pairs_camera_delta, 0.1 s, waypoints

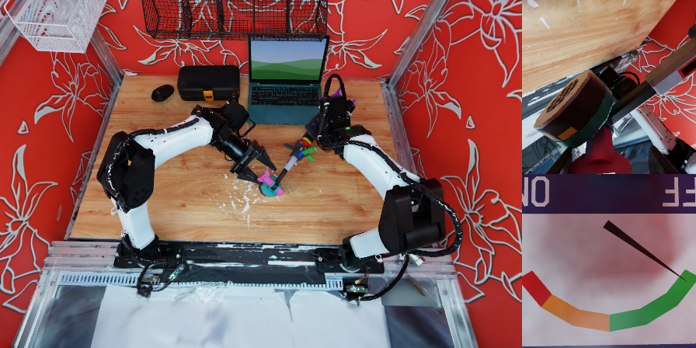R 177 -145 888, -11 -26 96, 70 66 26, 33. L 13 1 797, 76 62 19, 64 -67 -39, 60. Camera 869, 1 -46 -89

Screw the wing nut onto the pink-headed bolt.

R: position x=+4 y=+1 z=+2 rotation rx=-0.3 ry=+1.0 rz=-1.2 grip=-12 | L: position x=-15 y=-4 z=+2 rotation rx=-1.1 ry=-1.4 rz=+0.6 grip=+1
